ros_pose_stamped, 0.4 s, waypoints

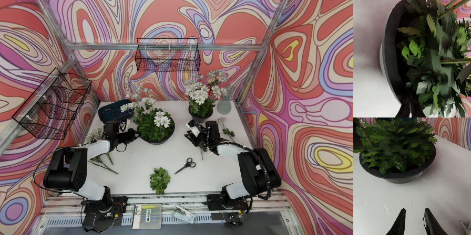R 343 -119 113, 54 70 -47, 79 -61 -1, 23. L 364 175 90, 55 -64 -54, -5 -67 74, 4. Camera -145 -34 857, 64 -2 -77, -2 -100 1
right_pose: {position: {x: 0.3431, y: -0.1194, z: 0.1135}, orientation: {x: -0.771, y: -0.377, z: -0.459, w: 0.229}}
right_gripper: {position: 0.0226}
left_pose: {position: {x: 0.3641, y: 0.1752, z: 0.0897}, orientation: {x: 0.872, y: 0.094, z: 0.271, w: 0.397}}
left_gripper: {position: 0.0041}

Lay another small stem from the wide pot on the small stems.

right_pose: {position: {x: 0.3420, y: -0.0559, z: 0.1412}, orientation: {x: -0.668, y: -0.388, z: -0.563, w: 0.293}}
right_gripper: {position: 0.0236}
left_pose: {position: {x: 0.3527, y: 0.1790, z: 0.0704}, orientation: {x: 0.886, y: 0.116, z: 0.238, w: 0.382}}
left_gripper: {position: 0.0033}
